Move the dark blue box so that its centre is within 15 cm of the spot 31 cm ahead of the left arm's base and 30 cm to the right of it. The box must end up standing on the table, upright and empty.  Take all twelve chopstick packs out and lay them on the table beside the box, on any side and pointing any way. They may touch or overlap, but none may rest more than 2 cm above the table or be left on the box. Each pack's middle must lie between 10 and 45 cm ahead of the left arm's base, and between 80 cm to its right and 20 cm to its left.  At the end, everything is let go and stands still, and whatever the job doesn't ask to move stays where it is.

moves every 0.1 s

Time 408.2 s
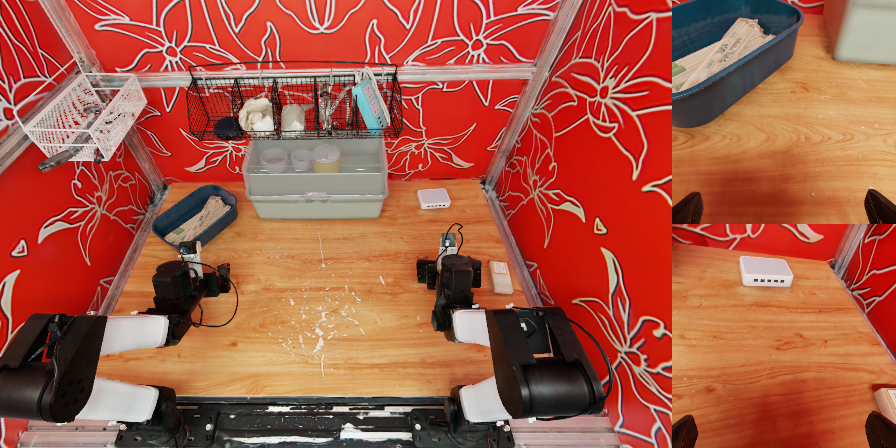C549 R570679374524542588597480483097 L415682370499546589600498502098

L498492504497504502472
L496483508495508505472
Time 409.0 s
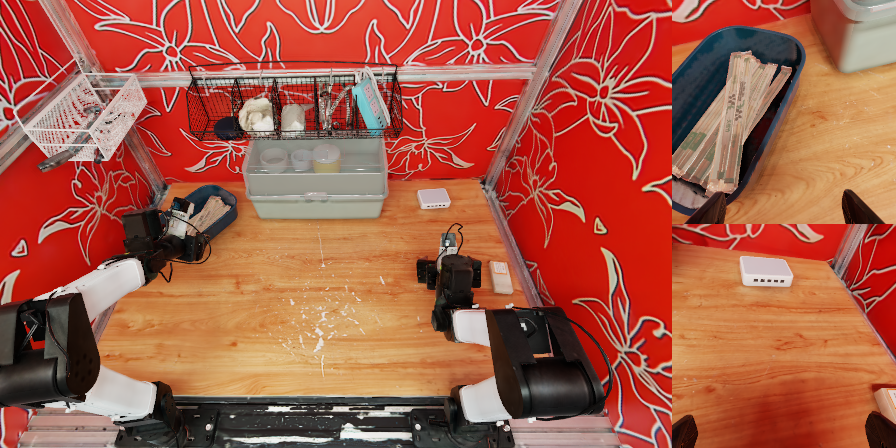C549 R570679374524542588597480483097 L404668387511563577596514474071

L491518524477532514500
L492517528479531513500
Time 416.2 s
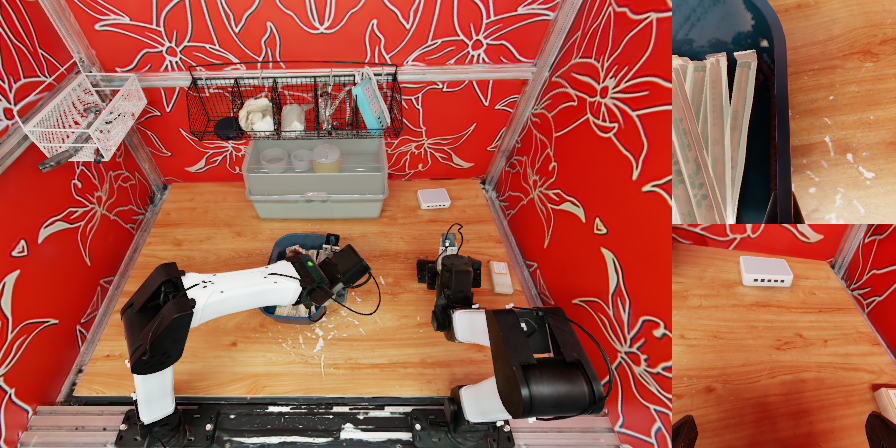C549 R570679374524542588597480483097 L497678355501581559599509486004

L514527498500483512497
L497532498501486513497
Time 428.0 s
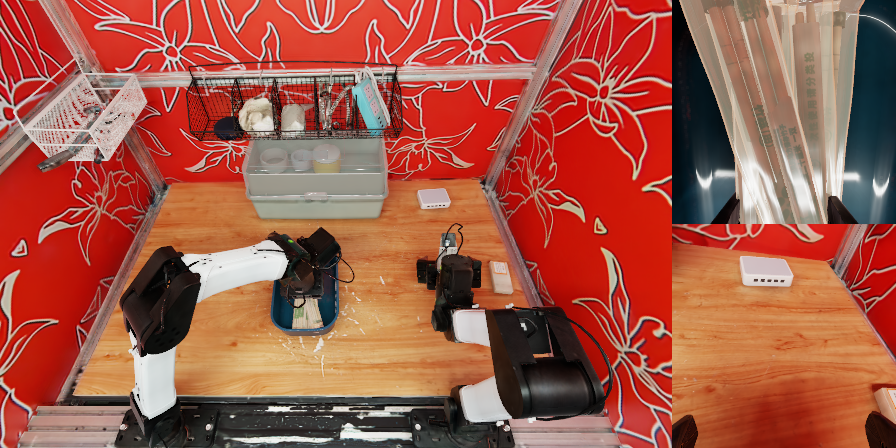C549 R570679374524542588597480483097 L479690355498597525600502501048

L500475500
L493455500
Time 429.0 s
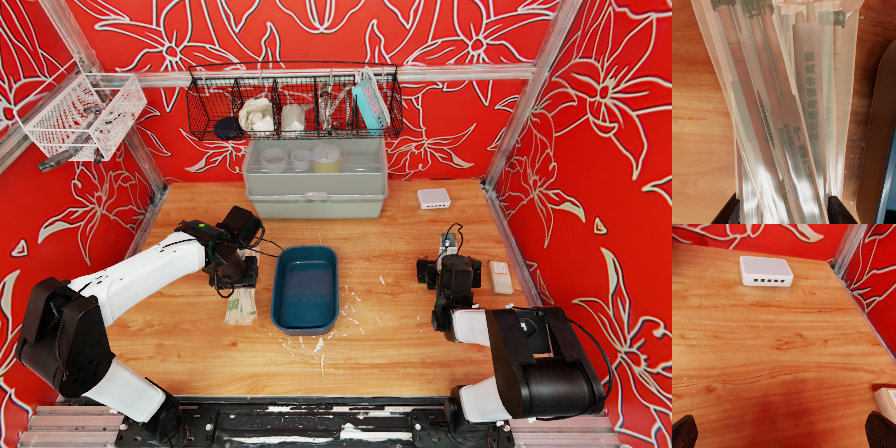C549 R570679374524542588597480483097 L439676353495597522600504505048

L487551501502507498490
L503549504504507497490
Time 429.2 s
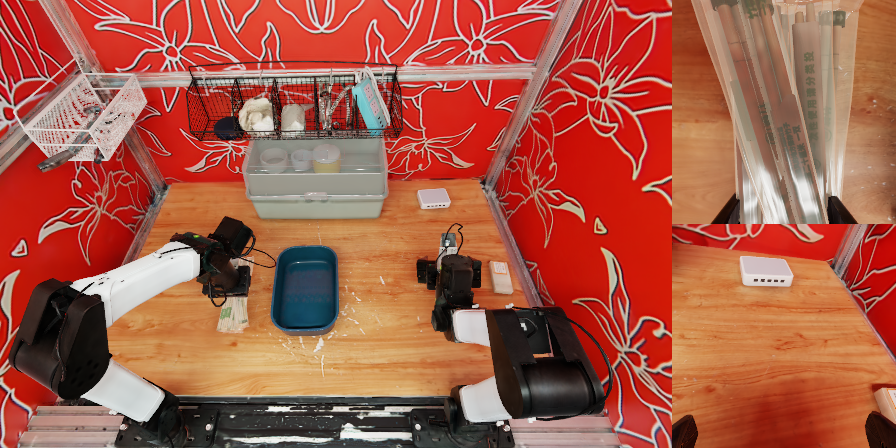C549 R570679374524542588597480483097 L436684351495598521600505503048

L508542508505505496490
L508531510505503496490
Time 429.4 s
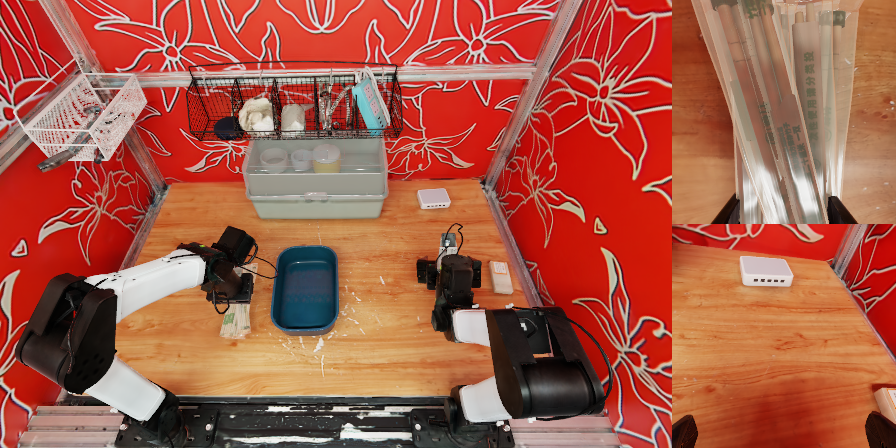C549 R570679374524542588597480483097 L436691351496598521600504500048

L508524509505502497490
L507515506504502497490
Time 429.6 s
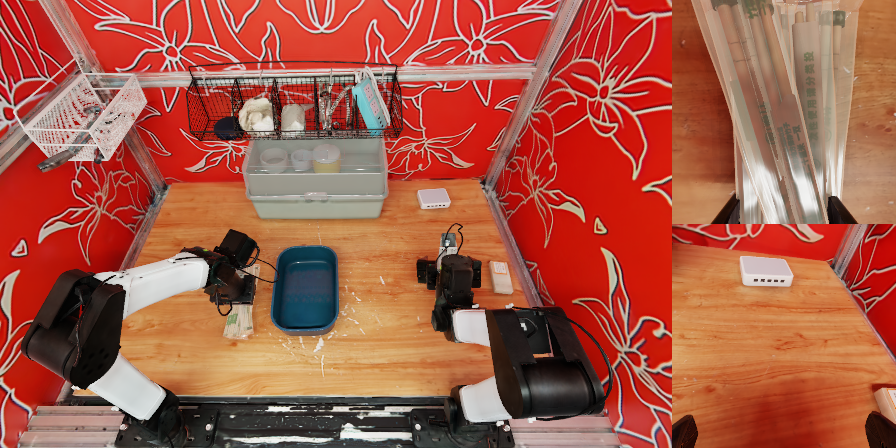C549 R570679374524542588597480483097 L437693353497597523600503500048

L505510503502501498490
L503507500
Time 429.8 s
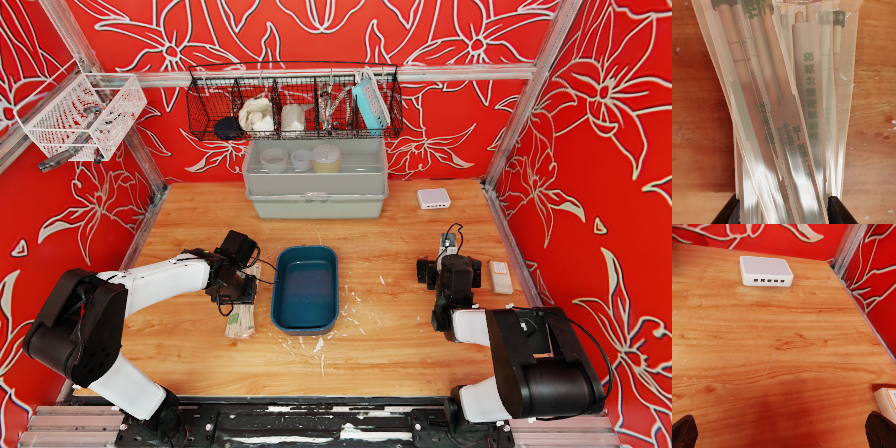C549 R570679374524542588597480483097 L437694353497597525600503500048

L503507499
L503507498
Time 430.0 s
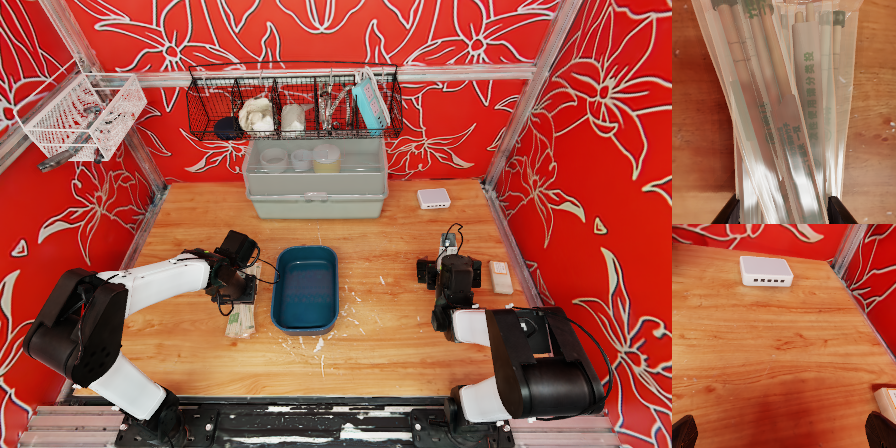C549 R570679374524542588597480483097 L438694354498597525600502500048

L502507497
L502506497
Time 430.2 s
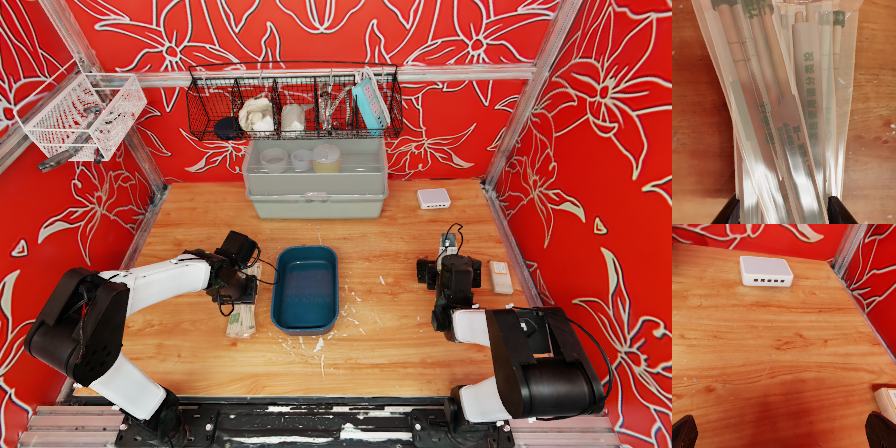C549 R570679374524542588597480483097 L438695354498597525600502500048

L501504497
L501502499
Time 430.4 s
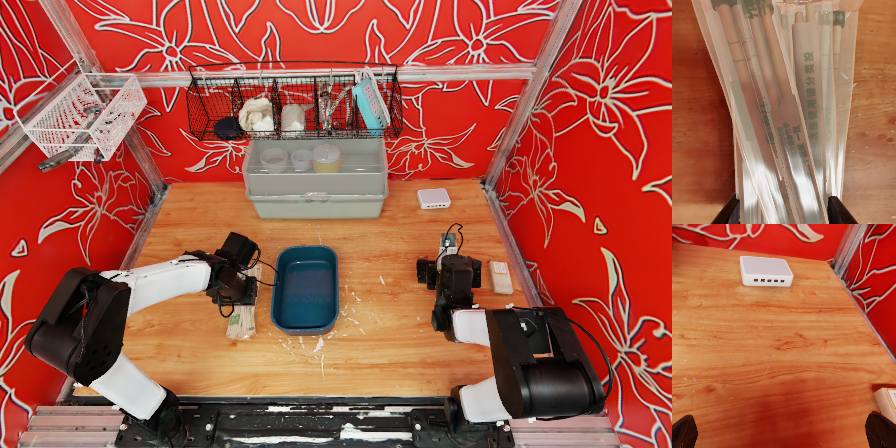C549 R570679374524542588597480483097 L438695353498597525600502500048

hold
hold
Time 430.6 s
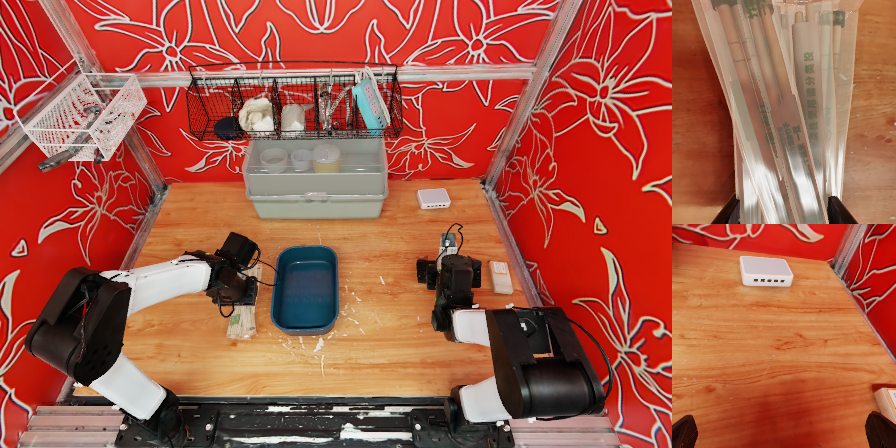C549 R570679374524542588597480483097 L438696353499597525600502500048

hold
L499499499500500500525
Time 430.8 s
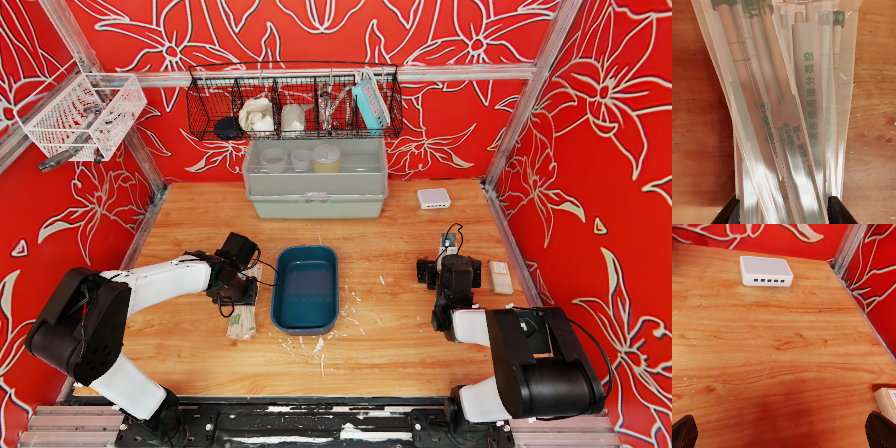C549 R570679374524542588597480483097 L438696353499597525600502500049

L499499499500500500525
L492495499500500500522
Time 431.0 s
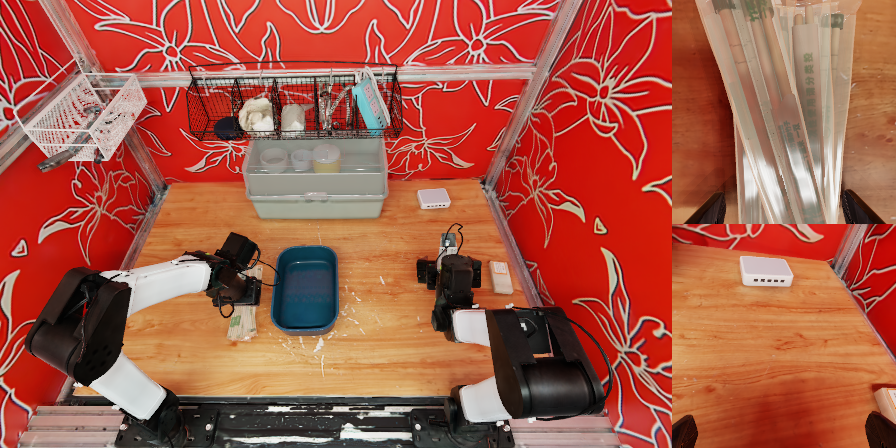C549 R570679374524542588597480483097 L438696353499597525600502499071

L485490499
L473490499
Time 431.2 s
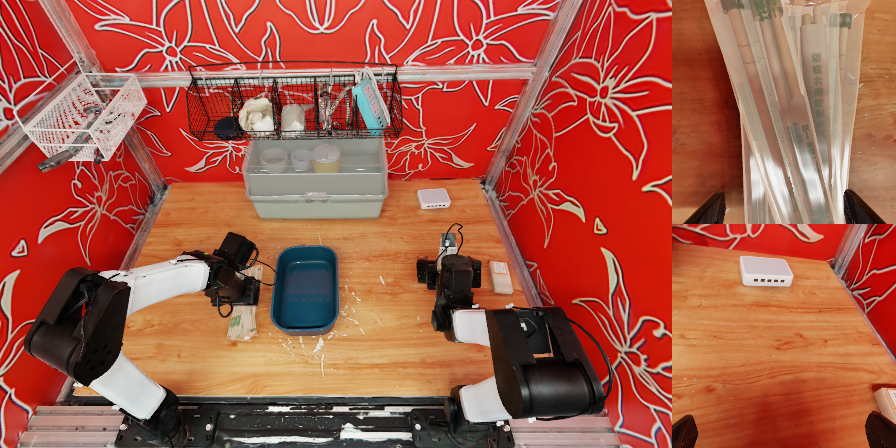C549 R570679374524542588597480483097 L436695353499597524600502500072

L463489499
L459491497
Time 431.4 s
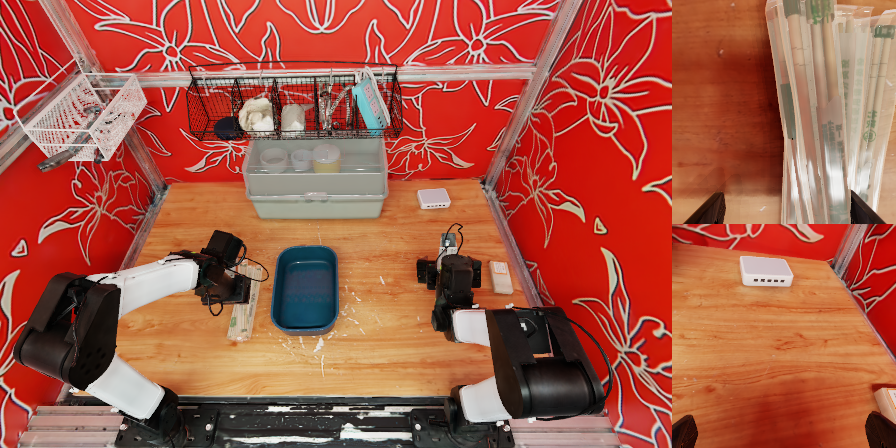C549 R570679374524542588597480483097 L429694354498597525600501502072

L459493497
L461493496500504500500
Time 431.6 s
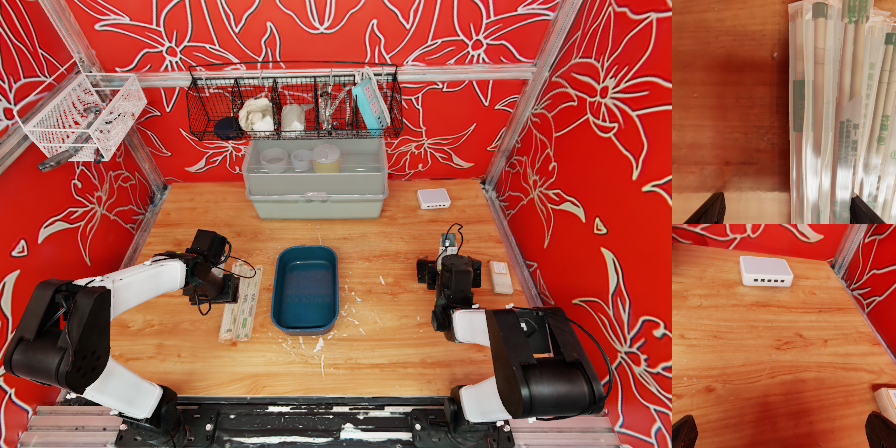C549 R570679374524542588597480483097 L422694354498597525600501503072

L461493496500505501500
L467477496500505500500
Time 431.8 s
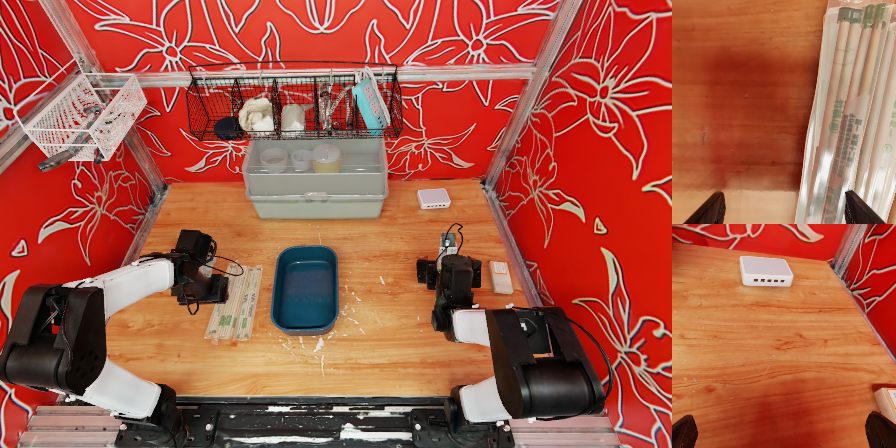C549 R570679374524542588597480483097 L415694354498597524600502503072

L475460497500505500500
L488439499501505500500
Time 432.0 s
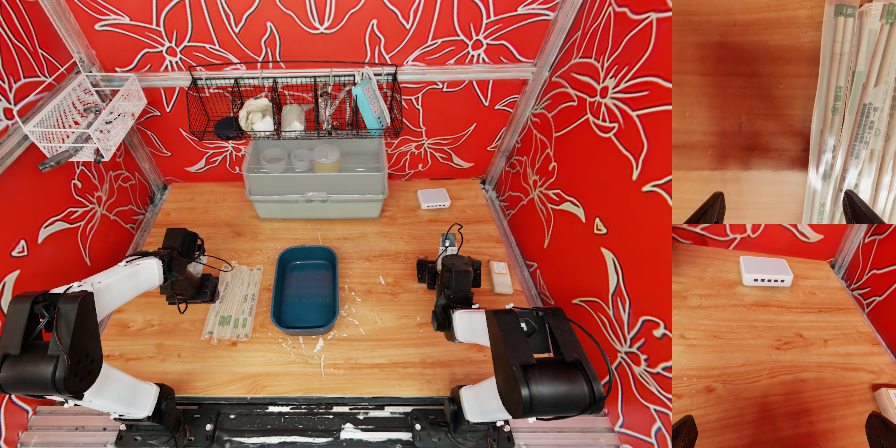C549 R570679374524542588597480483097 L411689353498597523600502502072

L496425502502504500500
L501429497501503499500
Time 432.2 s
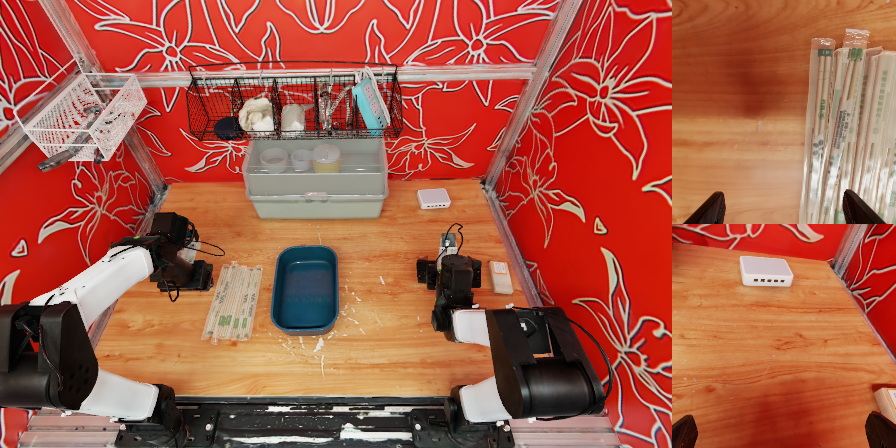C549 R570679374524542588597480483097 L411677356498596528600502500072

L501439490498502499500
L501464486495501499500
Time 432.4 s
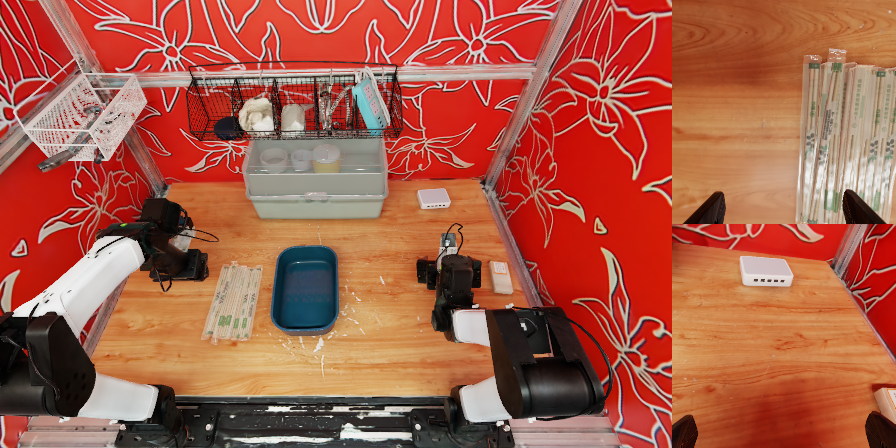C549 R570679374524542588597480483097 L411668356498596528600502499072

L501481486495501499500
L501491488496500499500
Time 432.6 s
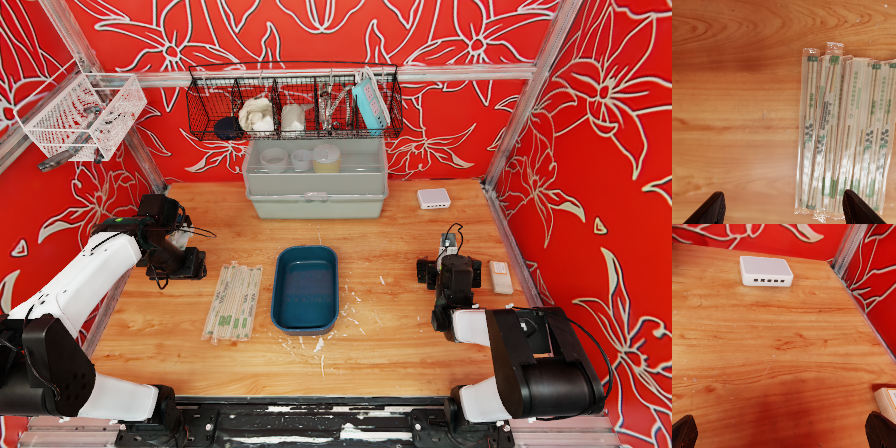C549 R570679374524542588597480483097 L411667355499597525600502499072

L501493492
L500491497
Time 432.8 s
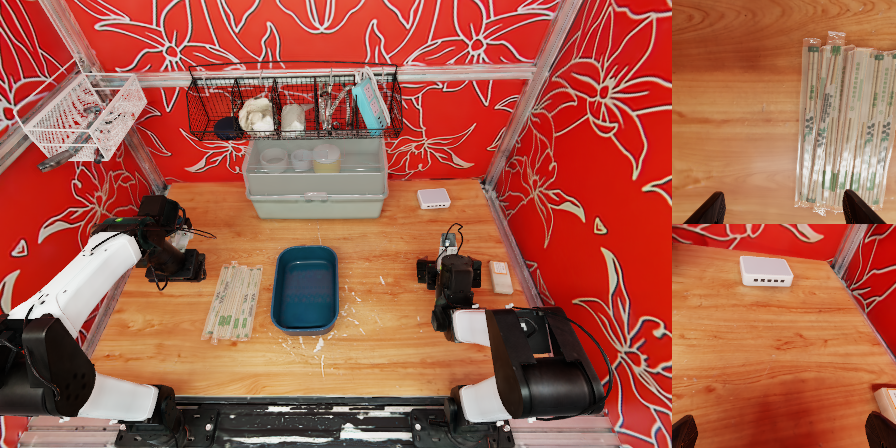C549 R570679374524542588597480483097 L411667353499597523600502499072

L500491499
L500491501
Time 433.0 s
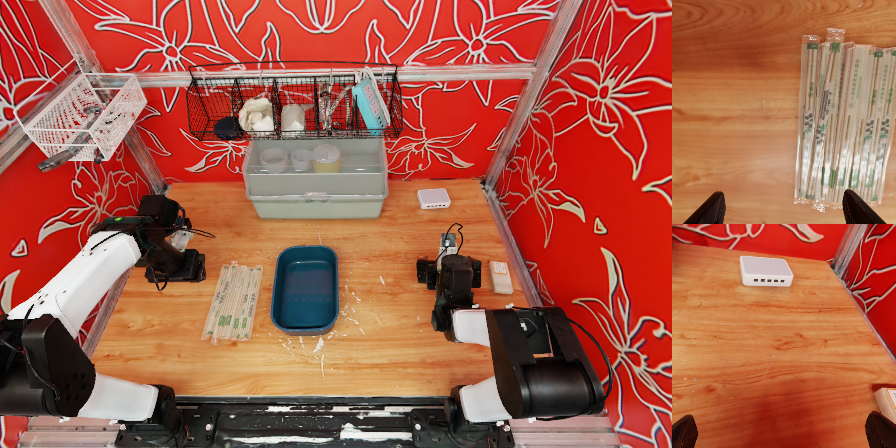C549 R570679374524542588597480483097 L411667353499597523600501499072

L500492501
L500494501
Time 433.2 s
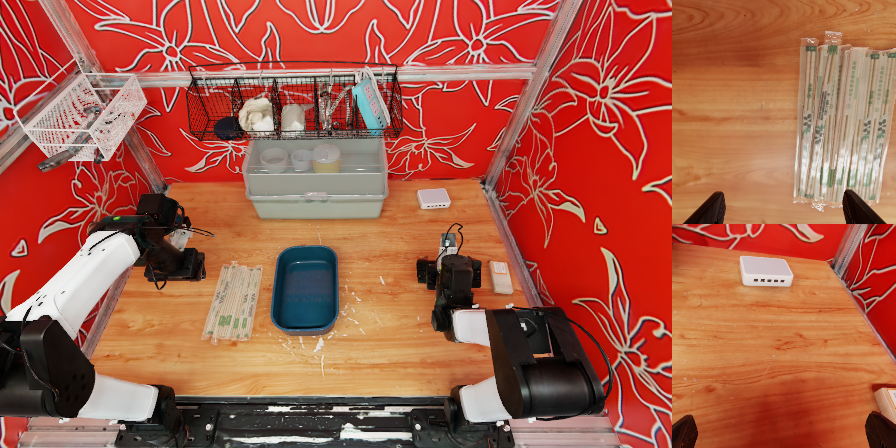C549 R570679374524542588597480483097 L411666353499597524600501499072

L500496501
L499499501
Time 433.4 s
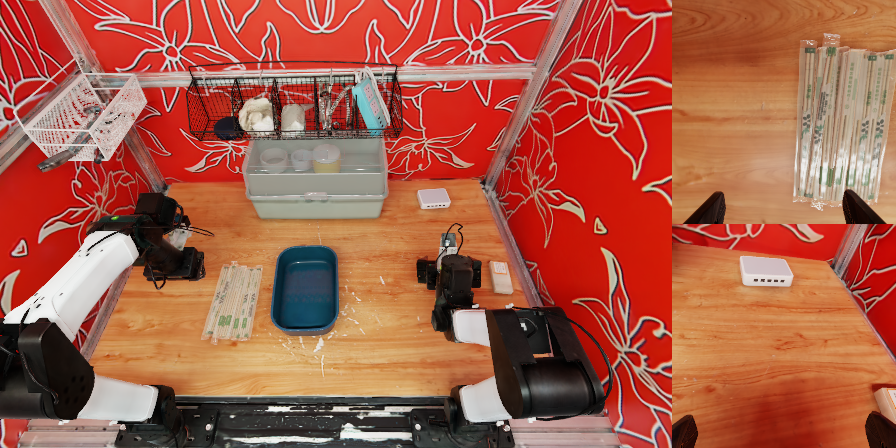C549 R570679374524542588597480483097 L411665353499597524600501499072

hold
hold
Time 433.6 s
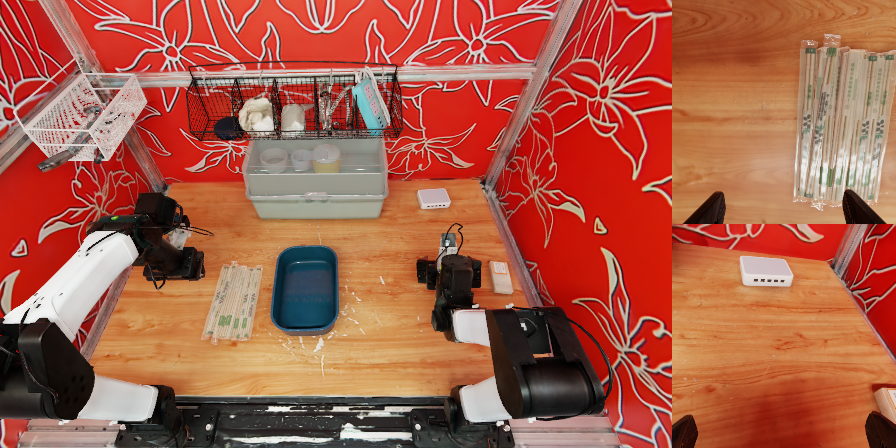C549 R570679374524542588597480483097 L411665353499597524600501499072

hold
hold
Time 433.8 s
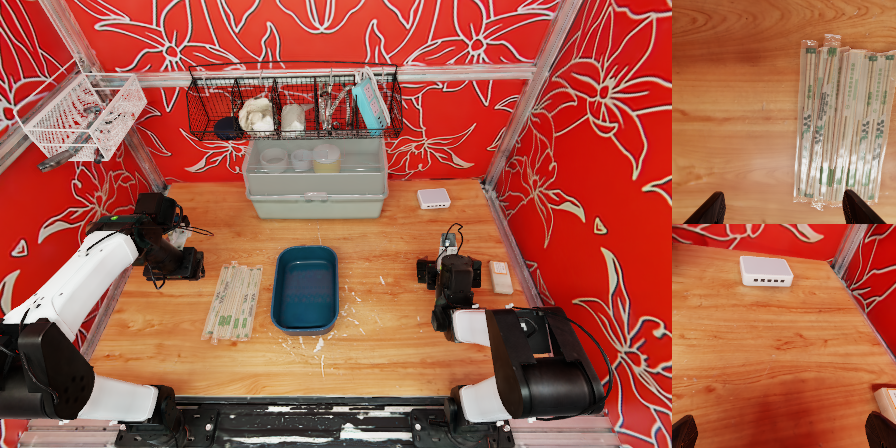C549 R570679374524542588597480483097 L411665353499597524600501499072

hold
hold
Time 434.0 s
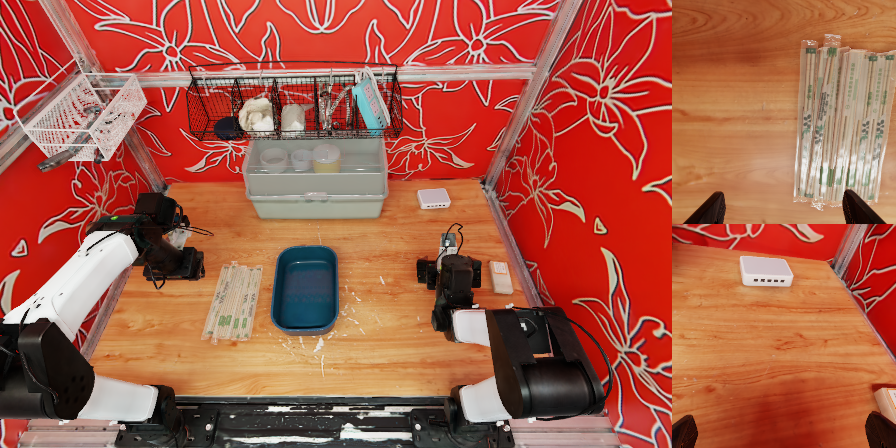C549 R570679374524542588597480483097 L411665353499597524600501499072

hold
hold
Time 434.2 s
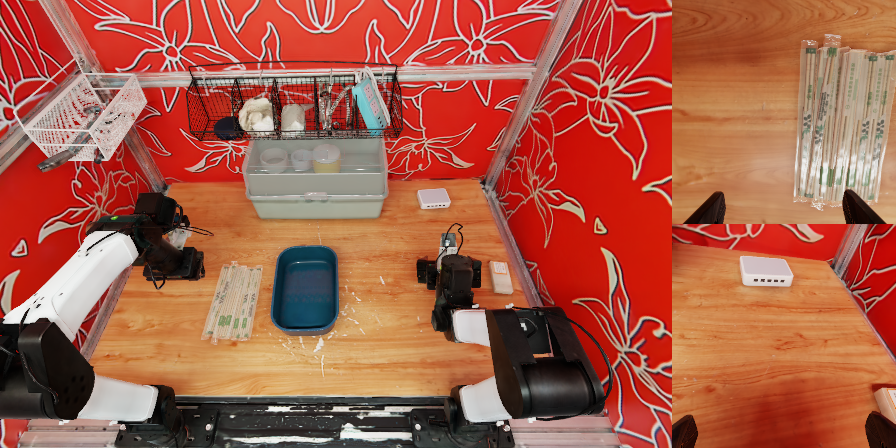C549 R570679374524542588597480483097 L411665353499597524600501499072

hold
hold
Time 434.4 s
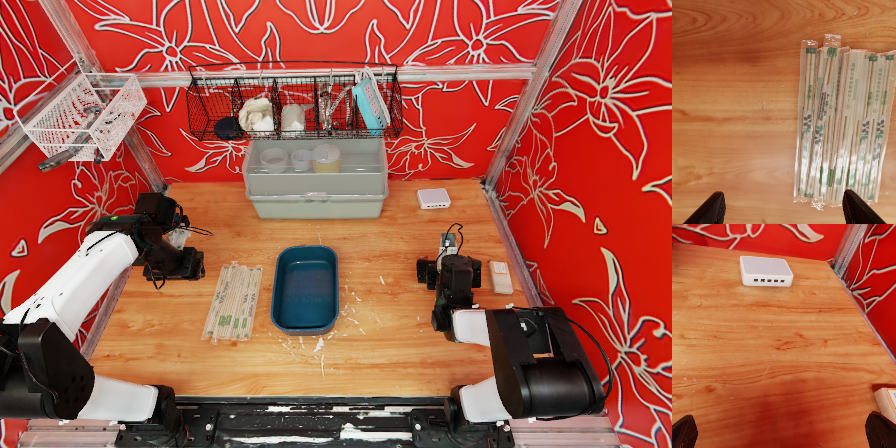C549 R570679374524542588597480483097 L411665353499597524600501499072

hold
hold
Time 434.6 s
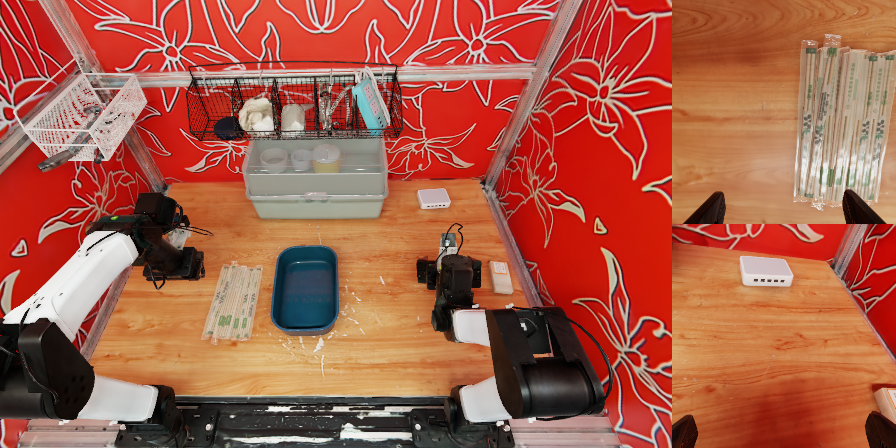C549 R570679374524542588597480483097 L411665353499597524600501499072

done
